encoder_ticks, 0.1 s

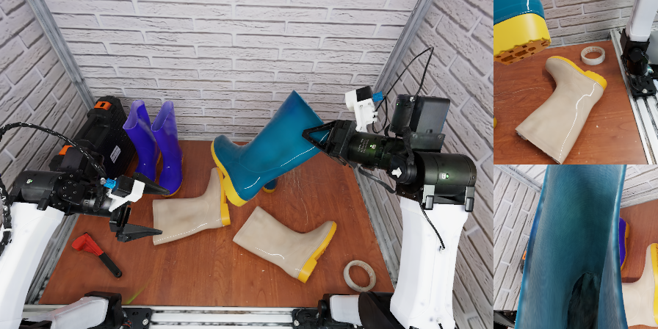R joints -2 78 122 -75 -46 28, 269 -193 503, 62 70 -35, 29 -62 -73, 37. L joints -4 66 81 -86 70 79, 168 135 362, 3 -94 -33, -99 1 -13, 90. Camera -111 -42 868, 64 -3 -77, 0 -100 4
2025,2930,3441,1193,1523,2362,37,2000,2803,2973,1064,2841,2946,90

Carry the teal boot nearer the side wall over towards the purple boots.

2083,2887,3380,1255,1484,2267,0,1999,2809,2971,992,2871,2950,90
